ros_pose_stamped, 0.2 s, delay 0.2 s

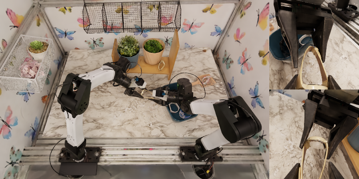R 275 -67 139, 30 91 -29, 89 -15 44, 41. L 287 -20 142, -29 -80 -52, -90 42 -14, 42. Camera -178 9 883, 55 2 -83, 0 -100 -2
right_pose: {position: {x: 0.2747, y: -0.0670, z: 0.1395}, orientation: {x: -0.522, y: -0.611, z: -0.550, w: 0.227}}
right_gripper: {position: 0.0406}
left_pose: {position: {x: 0.2875, y: -0.0200, z: 0.1417}, orientation: {x: 0.440, y: -0.754, z: 0.313, w: 0.375}}
left_gripper: {position: 0.0424}

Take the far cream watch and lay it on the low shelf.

right_pose: {position: {x: 0.2746, y: -0.0668, z: 0.1379}, orientation: {x: -0.524, y: -0.611, z: -0.548, w: 0.228}}
right_gripper: {position: 0.0279}
left_pose: {position: {x: 0.2889, y: -0.0203, z: 0.1415}, orientation: {x: 0.439, y: -0.755, z: 0.315, w: 0.371}}
left_gripper: {position: 0.0381}
